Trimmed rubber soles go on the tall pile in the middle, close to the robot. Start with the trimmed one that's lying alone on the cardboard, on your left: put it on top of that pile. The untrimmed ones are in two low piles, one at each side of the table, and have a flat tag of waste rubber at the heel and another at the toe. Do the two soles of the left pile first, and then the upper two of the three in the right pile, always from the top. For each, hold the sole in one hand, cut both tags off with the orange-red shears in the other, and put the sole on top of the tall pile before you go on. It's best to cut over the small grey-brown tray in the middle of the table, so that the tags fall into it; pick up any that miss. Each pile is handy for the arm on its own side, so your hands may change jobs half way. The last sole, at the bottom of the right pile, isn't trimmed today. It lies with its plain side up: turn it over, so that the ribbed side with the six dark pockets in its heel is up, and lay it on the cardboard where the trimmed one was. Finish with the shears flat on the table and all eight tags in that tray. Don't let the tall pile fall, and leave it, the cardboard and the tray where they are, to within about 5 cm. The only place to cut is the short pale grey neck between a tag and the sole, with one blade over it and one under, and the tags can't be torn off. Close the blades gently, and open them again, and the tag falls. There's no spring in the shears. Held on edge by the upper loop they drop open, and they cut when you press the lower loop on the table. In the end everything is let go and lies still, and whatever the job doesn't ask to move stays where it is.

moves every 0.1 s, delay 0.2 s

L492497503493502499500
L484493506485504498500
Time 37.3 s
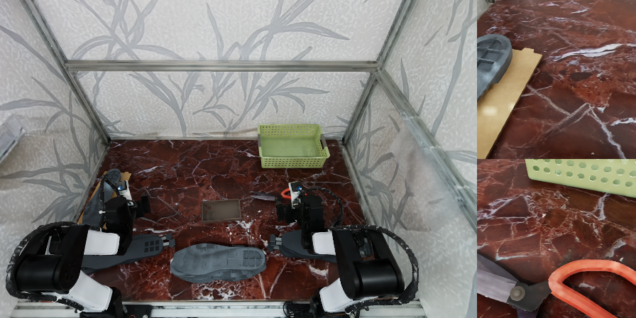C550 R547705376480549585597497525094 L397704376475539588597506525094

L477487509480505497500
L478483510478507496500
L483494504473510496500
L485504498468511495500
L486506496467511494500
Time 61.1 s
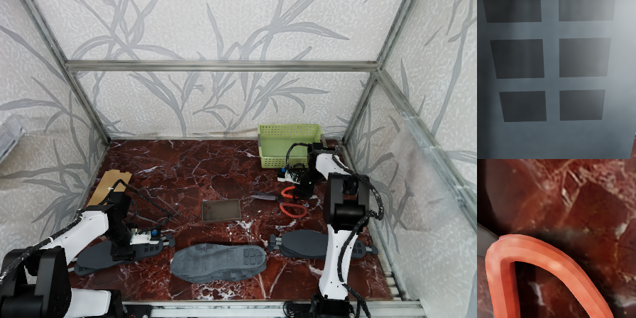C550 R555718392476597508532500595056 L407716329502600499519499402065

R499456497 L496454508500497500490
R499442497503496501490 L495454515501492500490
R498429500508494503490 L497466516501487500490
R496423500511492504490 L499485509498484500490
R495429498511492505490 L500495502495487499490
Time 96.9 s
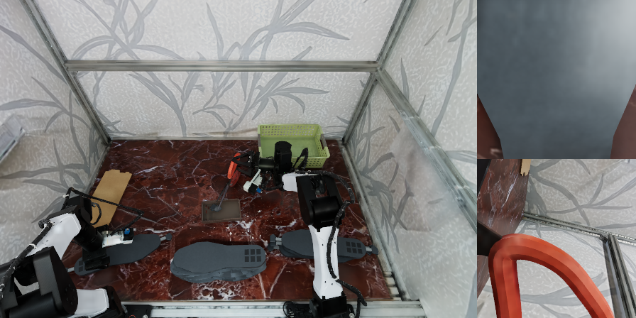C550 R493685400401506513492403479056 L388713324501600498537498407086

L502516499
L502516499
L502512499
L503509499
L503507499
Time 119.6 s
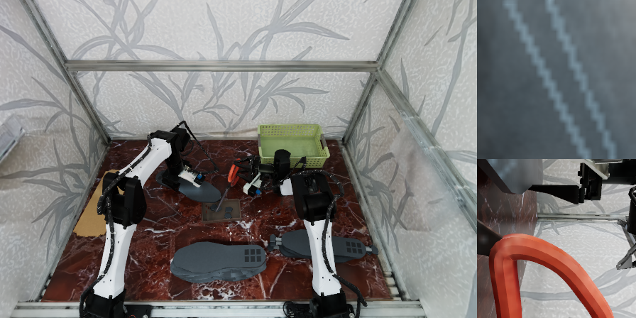C550 R494696403401503515497400499056 L439709393501600498464498407065

R497488497504498501490 L500496499
R496489497503498501490 L500496500
R496491497503498501490 L500496501
R496494497 L500496502
R496497498 L500497501
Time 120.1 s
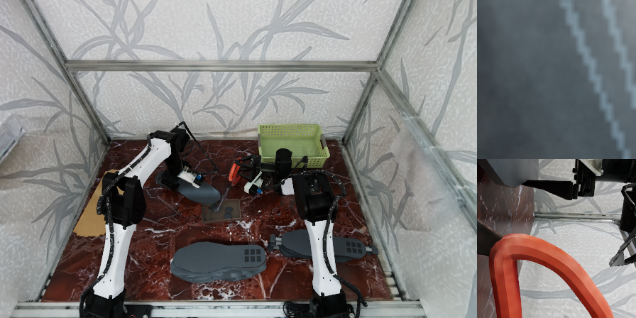C550 R494693403401502515498400497056 L439708392501600497464498407065

R497499499 L500498501
R499499500 L501498501
hold
hold
hold
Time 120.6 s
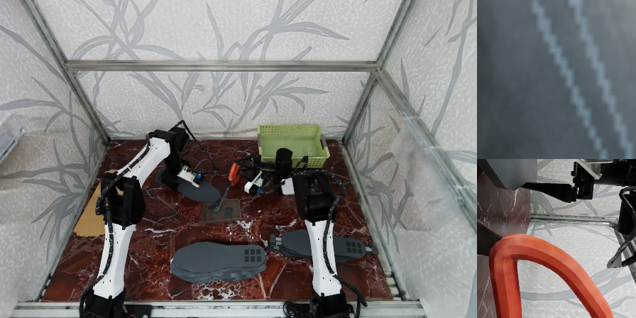C550 R494693403401501514498400496056 L439707392501600498464499407065

L493488497
L486475494500499500490
L483469492
R499477501497503500490 L482455482500497499490
R499453501494506501490 L486446473500496498490
R500441501491509501490 L497453463499496498490
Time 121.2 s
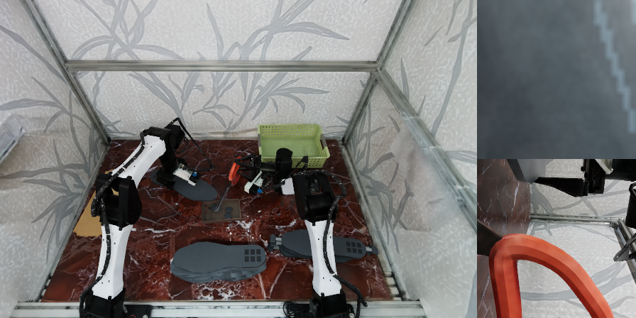C550 R494692403401501514498400496056 L434700390502600498466499406065

R499441503489511501490 L506467457498495498490
R499456505485512501490 L513483455495494499490
R500482509481513500490 L521497459495493499490
R501498512479515500490 L529504462496493499490
R502505513478516500490 L531506463498493498490
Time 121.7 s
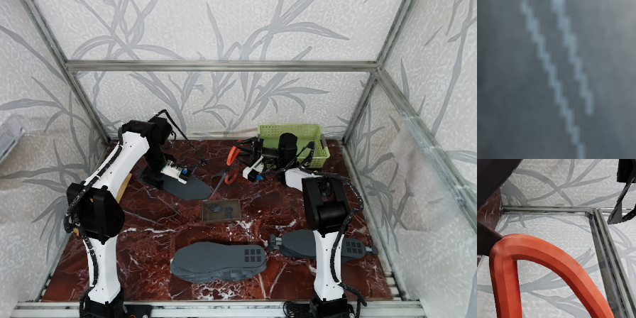C550 R494665402402499522501400501056 L434683375504600500471501404065

R501504511483513500490 L525507477499494499490
R501500510485513501490 L524507479500493498490
R501498511486514501490 L525509477500493499490
R501499510485515502490 L529511468498493499490
R499496508488512502490 L526510475498495499490
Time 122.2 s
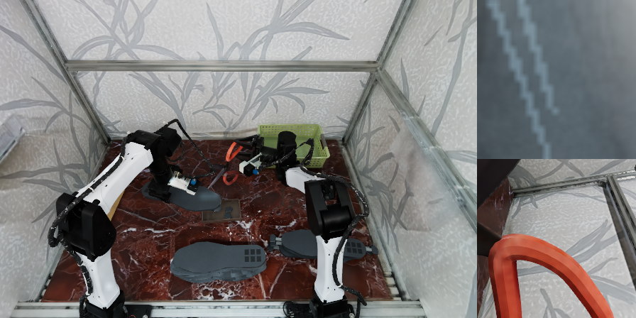C550 R494668405406506535501402520056 L442682363506600500478501402065

R501496508489512502490 L525508477499494499490
R503502510487513502490 L525505476500492498490
R503506511485515501490 L527504470500491498490
R502506508488512501490 L523504478500494498490
R502505507489512501490 L523504478500493498490
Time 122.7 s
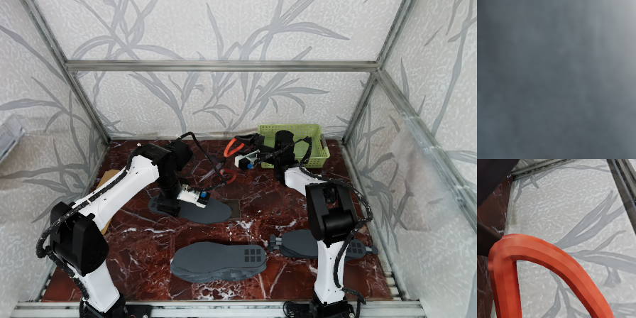C550 R494665407411509545506405532056 L451683351507600498482499402065

R503504508488512501490 L525506476500492498490
R504503509487514501490 L528507470500491499490
R503501507490511501490 L524505477500493499490
R502500507491512501490 L524504479500492498490
R503499508490512502490 L524505477500491498490
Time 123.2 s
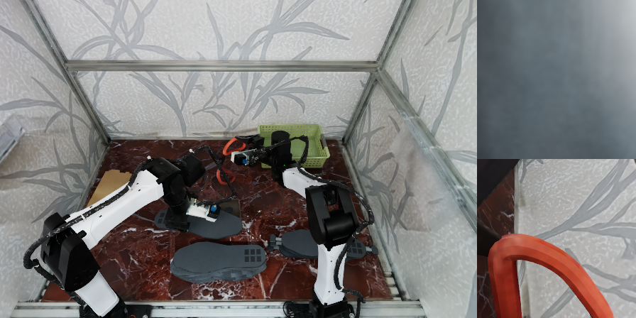C550 R494668409418518555512412546056 L460683337508600497486499401065

R503499509489514502490 L527506470500491499490
R502496507492511502490 L524506477500493499490
R502494508492511502490 L523505478500492498490
R502492508492512502490 L525506477501490498490
R502490509491514502490 L528506471501490498490
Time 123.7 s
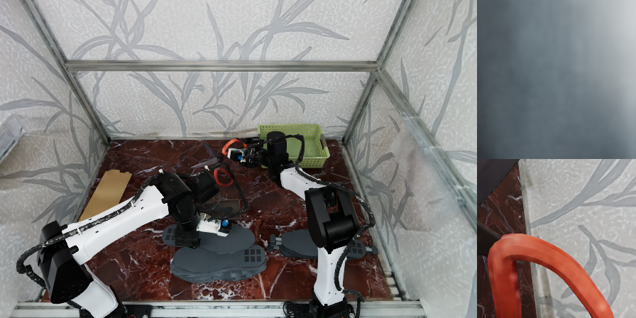C550 R494671411425526561518419556056 L468682326510599497493498400065

R502486509495511502490 L524505478501493499490
R502485509493513503490 L518518489501493499490
R503487510491516503490 L513531496501493499490
R502489509487519504490 L511535499502495500490
R502491508486521504490 L511530502503497499490
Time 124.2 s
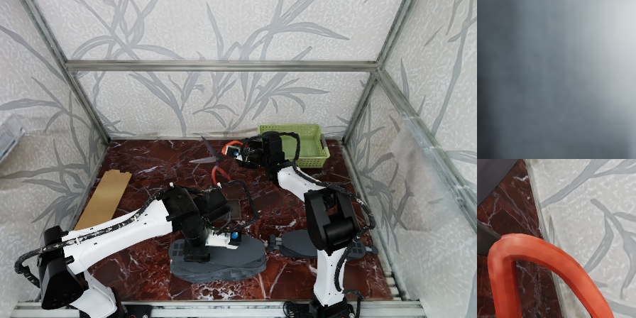C550 R495674412435537566526428565056 L474686317511599497500497400065

R503493507484522504490 L513518506504498497522
R505495506484523504490 L512511507504498498522
R506496506485521503490 L509492508504498498520
R506499505486520503490 L506477509503497499500
R505502505488517503490 L505467510503496500500
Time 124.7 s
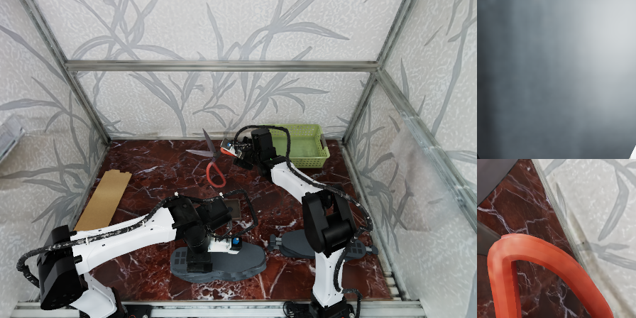C550 R494675412449550570541443571056 L475691316512599497502497400086

R504508504487518503490 L501473518503489500500
R503513503485519502490 L493487525502483501500
R502518502483521502490 L488501532501478503500
R501524501481521502490 L489504536502476502500
R503530499479522501490 L493504538503476501495
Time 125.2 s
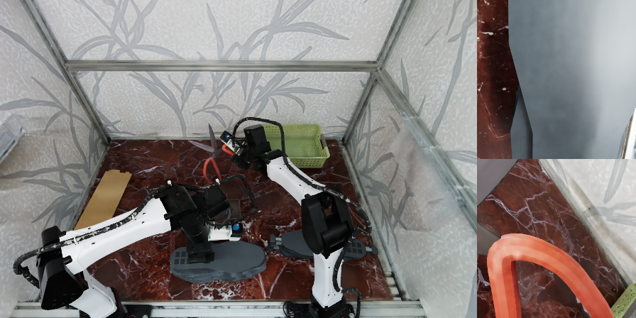C550 R496675411464562569559458569056 L474681322516599501515499401086

R504533497478522501490 L495505540503475500495
R505532496478522501490 L497507542503475500495
R504531495479522501490 L498508544504475500500
R504533494479522501490 L499510545504475500500
R503536492478522500490 L498509545504474500500
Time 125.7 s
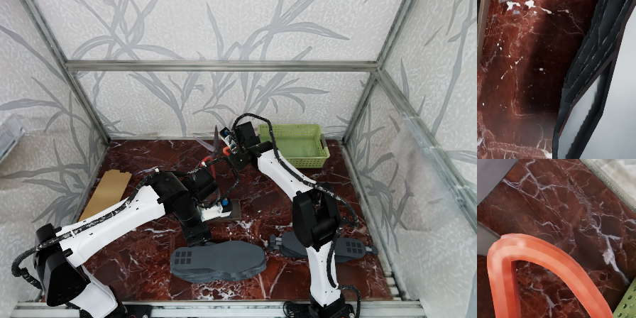C550 R497682409478578559576476561056 L470679333517598507543499410080

R503543490477521500490 L498509546504474500495
R504549488477521499490 L498509546504474500500
R505556485477521499490 L500509536504481501500
R504558483477520499490 L503510525503488501500
R503546487483515499490 L504509517503494502500
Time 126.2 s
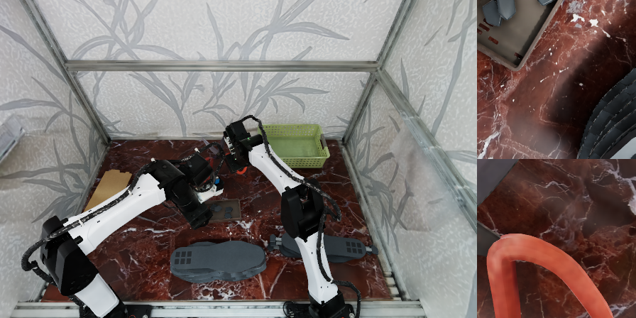C550 R497691407487589544589490545056 L467680345516598513566499425075

R501541490487511499490 L505509515503496502500
R499535492490507500490 L505509515503497502500
R497534494492506500490 L505509514503498502500
R497536494492504500490 L504508512502498502500
R498532495493502499490 L503505508
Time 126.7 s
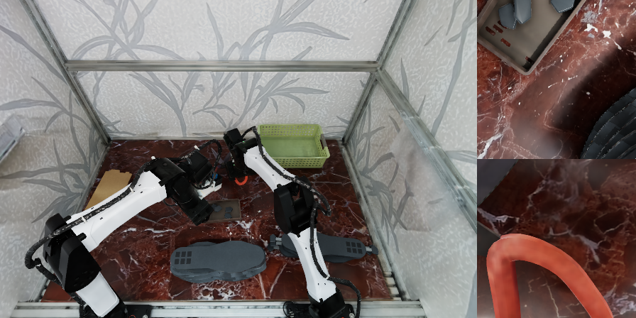C550 R499705403494595530596497528056 L467681348515598515571500429075

R498532496494500498490 L502501504
R499532496495499498490
R499532497495499498490
R499533497495499498490
R499533497496499498490
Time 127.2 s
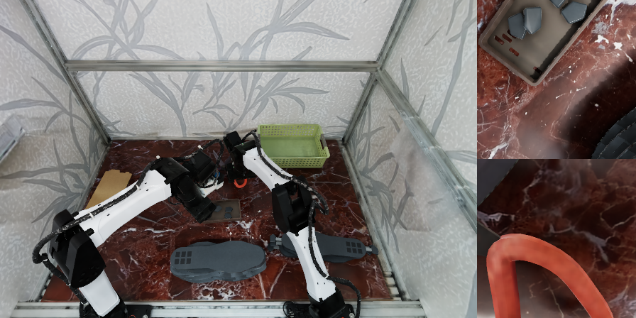C550 R499709402494596528597499525056 L468682350513598517572502430075

R499533497496498498490
R499532497496498498490
R499527498497498498490
R499525498497498498490
R499524497496498498490
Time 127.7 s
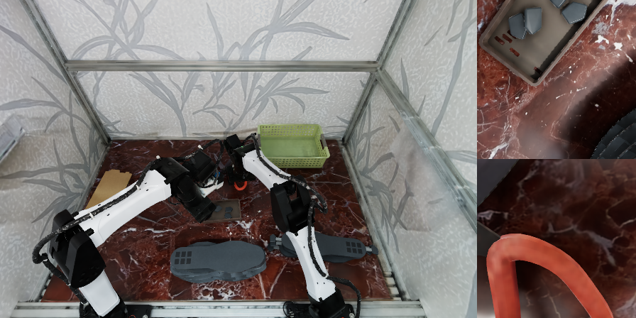C550 R499712402494596527597499525056 L468682350513598517572502430075

R499523497496498498490
R499523497496498498490
R499523497496498498490
R499520497497498498490
R499511498498498499490
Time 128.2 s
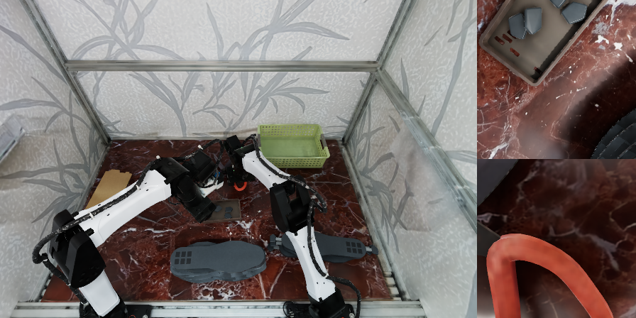C550 R499715402495596526597499525056 L468682350513598517572502430075

R499502499
hold
hold
hold
hold
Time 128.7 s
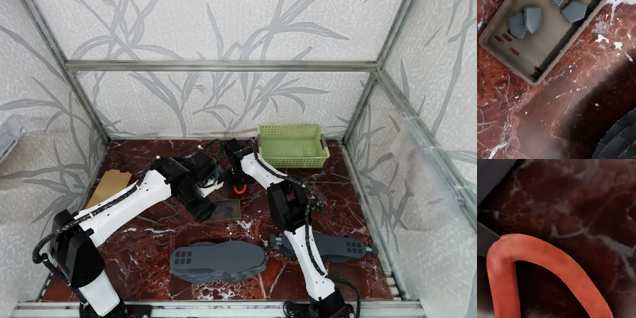C550 R499718402495597524597498526056 L468682350513598516572502430075

hold
R501500499500500500516 L499502515500496499500
R501500499500500500516 L498504530501492499500
R501500499500500500515 L498506539501489499500
R504485496499501499500 L496508542501487499500
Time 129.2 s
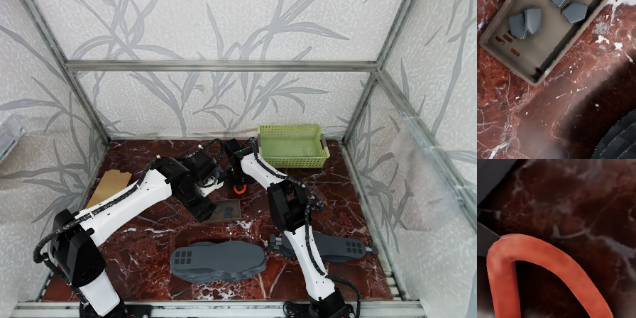C550 R498718402494597525596499527070 L468682353513598517573502432075

R507470494498502498500 L497508542502486498500
R508455493498503498500 L498507543502486498500
R506457496499503499500 L499504531502489498500
R515462488499508500500 L499506533502489498500
R524469479497513500500 L497509535502488498500
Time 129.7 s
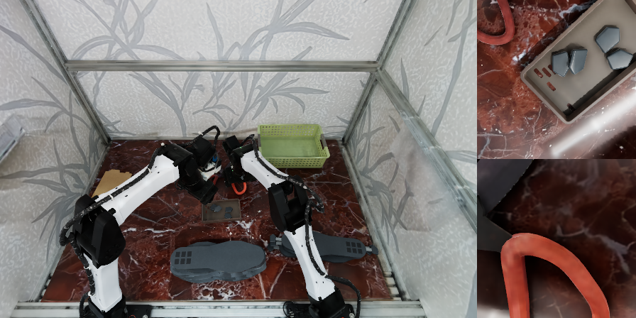C550 R498713403494597525596499527071 L467685367511598519582501443075

R530472475496516500500 L497511540502487498500
R531475477497519500500 L495516543501486499500
R534482478497521500500 L495517543502485499500
R536489479496522500500 L496516540502486498500
R537490480497522500500 L495519538501486499500
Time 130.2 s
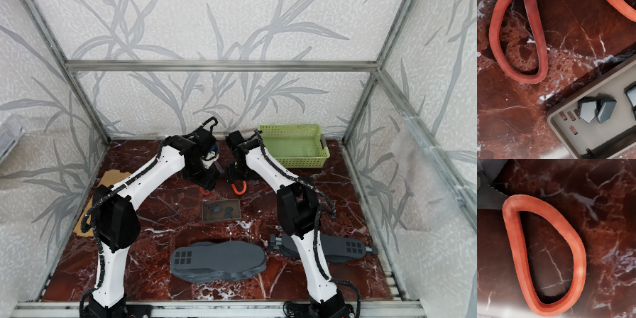C550 R503702394495597523599502513071 L467690384510597523590500457075

R536489482498523501500 L495520540501486498500
R534488483499522501500 L495521538501487499500
R536486482499524501500 L494516523500490500500
R540486479499526501500 L494509510499494501500
R533489484499521500500 L495502501499496501500
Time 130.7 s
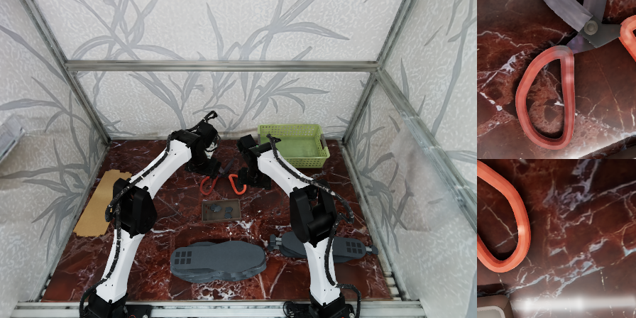C550 R515700386498598519599504490071 L467698399509596526596499471075

R534489482499523500500 L497499501
R536490479498524500500 L497502501
R532494481497520499500 L497502501
R535491480497522500500 L498502501
R537491476497524500500 L498502501
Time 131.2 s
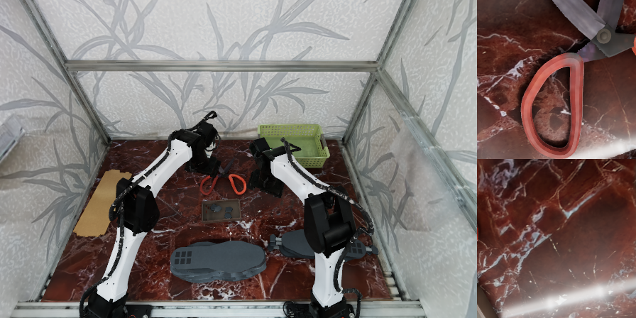C550 R526697378499598517593507465071 L466698399507596525597499474075

R532494477496520499500 L498502501
R534492476496521499500 L499502501
R536492474495523500500 L499502501
R532496475495519499500
R535494472494521500500
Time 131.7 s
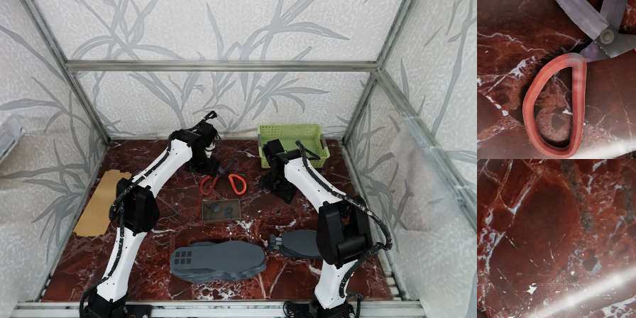C550 R535694371501599517583509445071 L466698399507596525597500475075

R535493470494523500500
R530496472494519500500
R533495470493521500505
R534495468493522500505
R529497471493519500500
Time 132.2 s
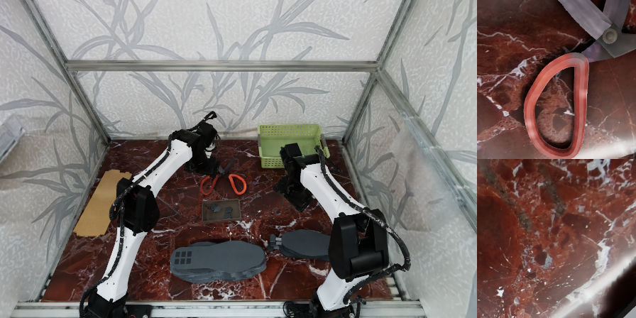C550 R546691364502599515568510427073 L466698399507597525597500475075

R531495469493521500500
R532495467493522501500
R528498470492519500500
R531496467492520500505
R531496465492521501505
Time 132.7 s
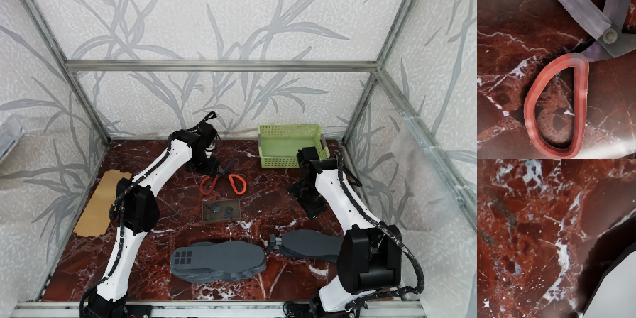C550 R556689357502599512550510414076 L466698399507597525597500475075

R527498468492518501500
R529496466491520501500
R529496465491521501500
R524499468491517501500
R525498466491518501500
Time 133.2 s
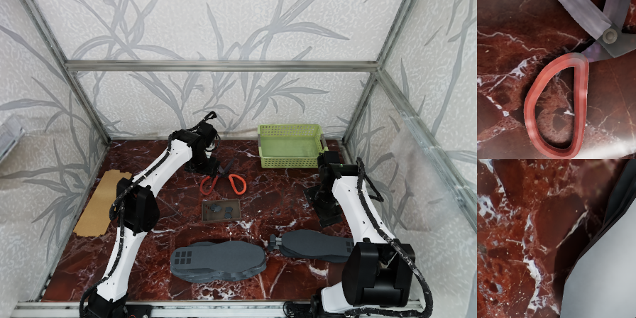C550 R566687349502600510529509405080 L466698399507597525597500475075

R522498468491517502500
R524498467491518502500
R516499472492513501500
R511500474492510501506
R510500476492509501506
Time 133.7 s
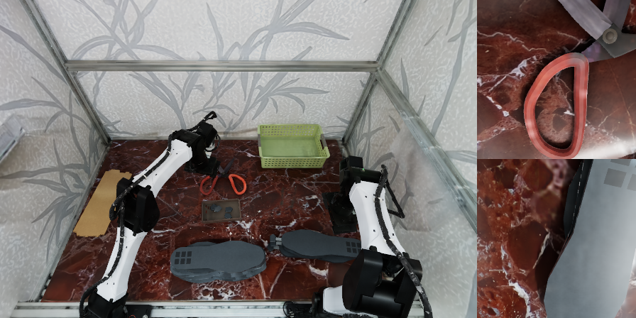C550 R576685342501600507508507401080 L466698399507597525597500475075

R512500476492510502500
R511500477492510502500
R508500478492508502500
R506499479493507501500
R506499480493507501500
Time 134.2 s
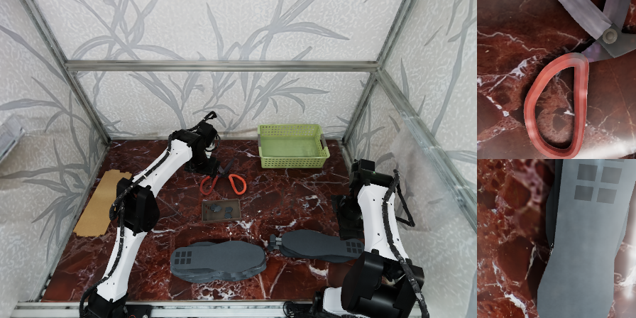C550 R580684337500600504497504400085 L466698399507597525597500475075

R507498480494508501500
R506499481493507501500
R503500483493505501500
R500500485494504501500
R500500486494503501500
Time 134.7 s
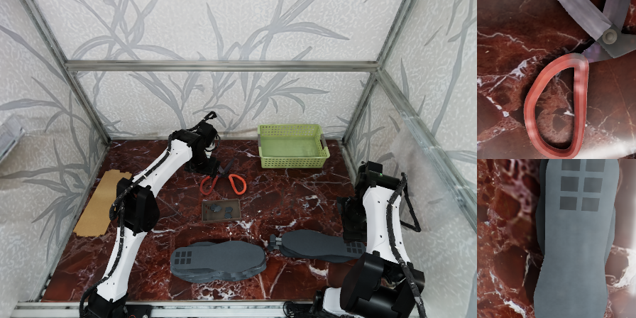C550 R582684335500600504492504400085 L466698399507597525597500475075

R500500487494503501500
R500501487494503501500
R500500488495503501500
R500500492496502501500
R500500495
hold
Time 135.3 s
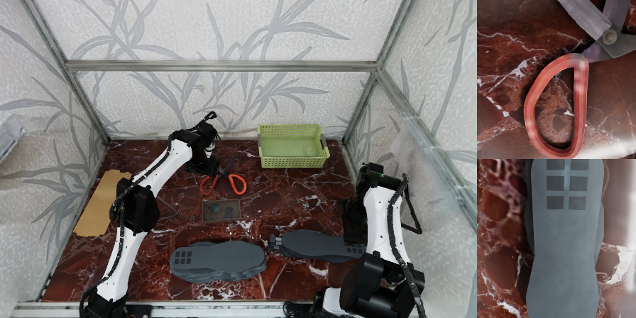C550 R582684333499600500489500401085 L466698399507597525597500475075

hold
R502500501
R502500502
R502500502
R501500502
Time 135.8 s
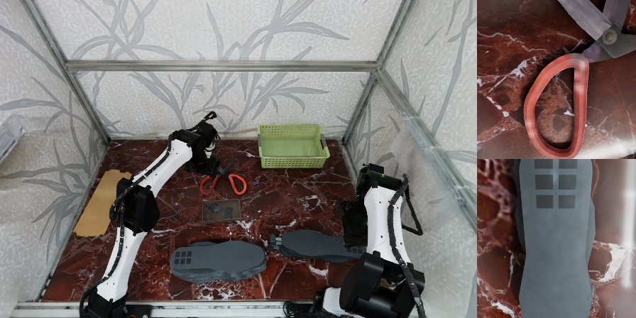C550 R582684332498600499489499401085 L466698399507597525597500475075

R501500502
R501500502
R501500502
R501499502
R501499502
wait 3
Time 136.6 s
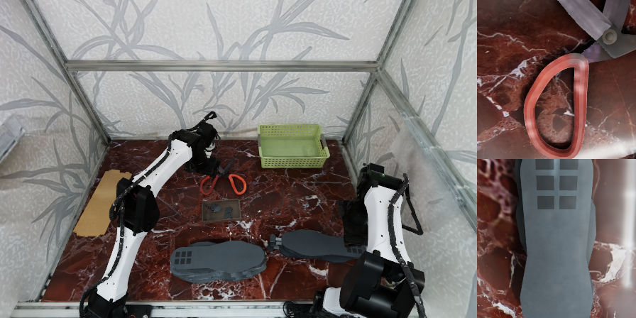C550 R582684332498600499489499401085 L466698399507597525597500475075

R499515500 L500511501
R497530501500500499500 L500523502
R496537500 L500528502
R496541501500501498500 L499531502500499500506
R497541505502501497500 L500529505502499499506
R497538505502501497500 L500529505
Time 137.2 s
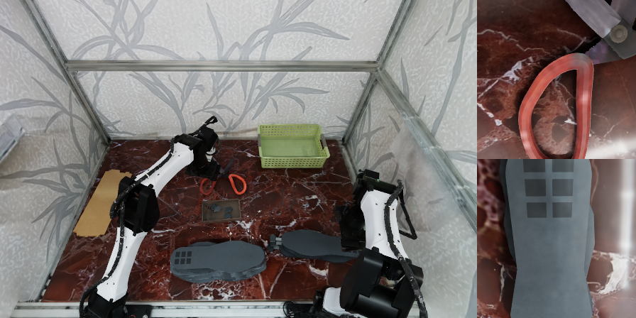C550 R582691331498600496488496401085 L466705399506597524597500475076

R498532505502501498500 L499528505
R499526506503500498500 L500525507
R499522504 L499527505
R498520501 L498527502
R498514500 L497524500
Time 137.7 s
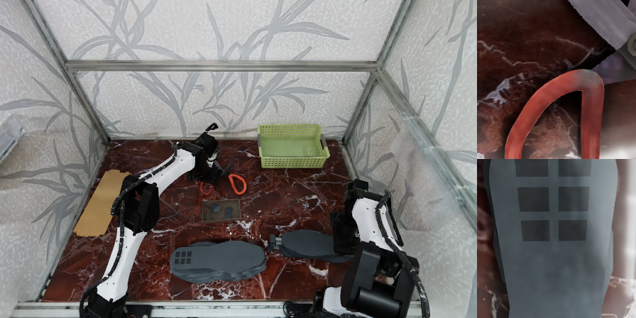C550 R581703332501600498488498401085 L466714401508596527597499475081

R498514499 L497520498
R498514499 L496515498
R497516497 L496513497498499502500
R497516496 L496513496497499502500
R497515496 L495513495497499502500
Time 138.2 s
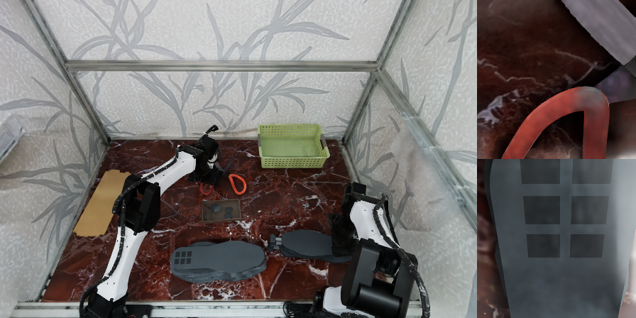C550 R581708333502600500488500401085 L467717402509596528597499475081

R497515497 L496512495497499502500
R497513497 L496509496
R497510496 L498504499
R497508496 L498503499
R496507495 L498503499
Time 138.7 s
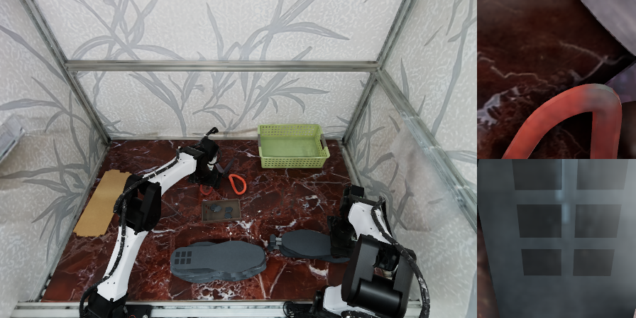C550 R581711333502600500488500401085 L466719402507596527597500475081

R496507495 L499503499
R496506494 L499503499
R497505495 L499502499
R498502498 L499503498
L499502499
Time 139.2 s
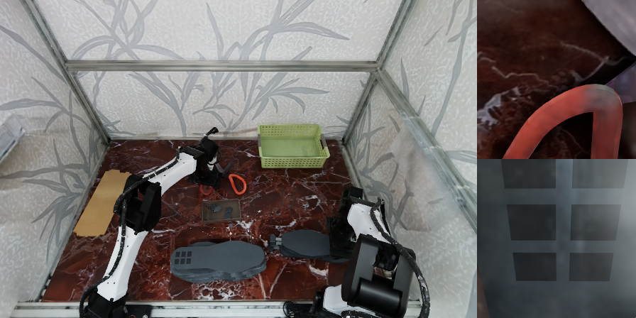C550 R581712332501600499488499401085 L466719402507596527597499476081

L499502499
L499502499
L499502499
L499502498
L499502498
R500500499500500500460 L499502499499500500460
R500500499500500500460 L499502498499500500460
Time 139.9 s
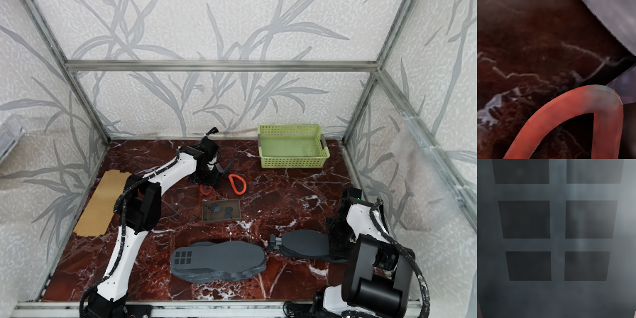C550 R580712332501600499488499401085 L466719402507596527597500476081

R500500499500500500460 L500502498499501500460
R500500500500500500460 L499502497499501500460
R500500500500500500460 L499502497499501500460
R500500500500500500460 L500502497499501500460
L499487497
